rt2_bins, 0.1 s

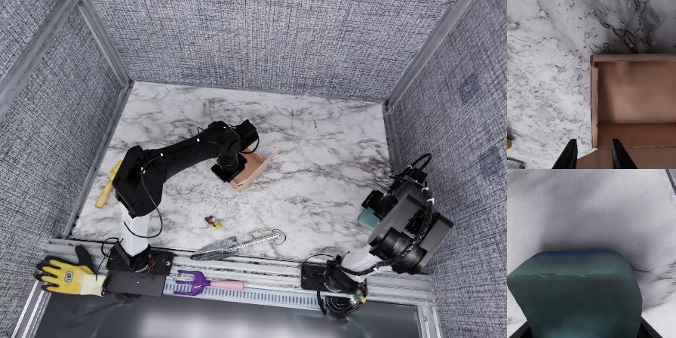R 228 -452 18, 9 0 -100, -59 -81 -6, 68. L 290 49 80, 1 -1 -100, 79 -62 2, 29. Camera -106 -50 915, 46 3 -89, 9 -100 2

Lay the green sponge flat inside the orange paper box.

0 128 128 128 128 127 128 82 128 128 128 128 128 128 171
